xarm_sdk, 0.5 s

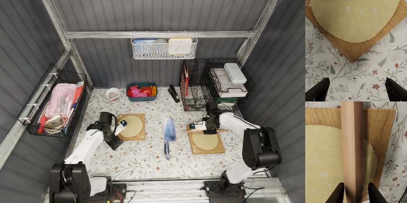R 318 -274 53, 20 0 -98, 98 0 20, 35. L 259 294 81, 28 -1 -96, -69 -70 -19, 88. Camera -117 65 882, 63 -1 -77, -2 -100 -1
right.set_servo_cartesian([318.0, -274.5, 52.6, 168.5, 0.2, 89.8])
right.set_gripper_position(338)
left.set_servo_cartesian([258.7, 294.0, 81.3, -168.8, -11.5, -46.9])
left.set_gripper_position(850)

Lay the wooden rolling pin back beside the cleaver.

right.set_servo_cartesian([322.1, -275.3, 47.7, 169.0, 0.1, 90.4])
right.set_gripper_position(333)
left.set_servo_cartesian([258.8, 293.8, 81.3, -168.8, -11.6, -46.9])
